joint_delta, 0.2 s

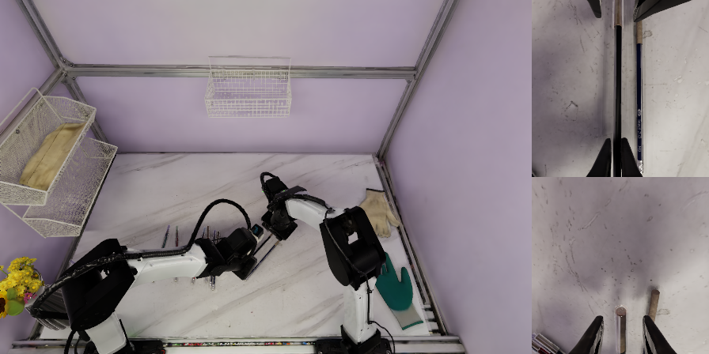R joints 27 114 78 -44 -4 68, 352 -102 37, 12 15 -98, -63 -75 -20, 35. L joints -55 102 57 -17 -8 -13, 250 -15 44, 37 -31 -88, -64 -77 0, 5. Camera -117 -57 906, 63 -2 -78, -1 -100 1

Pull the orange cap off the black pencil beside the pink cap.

R500500500500500501497 L500500500500500500495
